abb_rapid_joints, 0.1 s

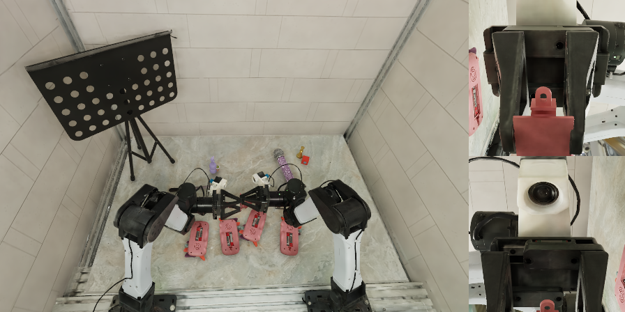R joints 21 121 43 81 -68 94, 315 -14 136, 0 100 -1, -2 -1 -100, 24. L joints -24 117 38 77 66 -89, 291 7 140, 0 -100 0, 3 0 100, 52. Camera -106 53 902, 63 -4 -78, -3 -100 3
T_ROB_R: MoveAbsJ [20.9,120.8,42.8,80.9,-68.3,93.8], vmax, fine, tool0;
T_ROB_R: g_MoveTo 23.6;
T_ROB_L: MoveAbsJ [-23.6,116.9,37.9,76.8,66.2,-89.3], vmax, fine, tool0;
T_ROB_L: g_MoveTo 52.3;

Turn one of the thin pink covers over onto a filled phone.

T_ROB_R: MoveAbsJ [20.9,120.8,42.8,80.8,-68.3,93.8], vmax, fine, tool0;
T_ROB_R: g_MoveTo 13.2;
T_ROB_L: MoveAbsJ [-23.6,118.0,38.4,77.7,66.1,-89.6], vmax, fine, tool0;
T_ROB_L: g_MoveTo 51.9;
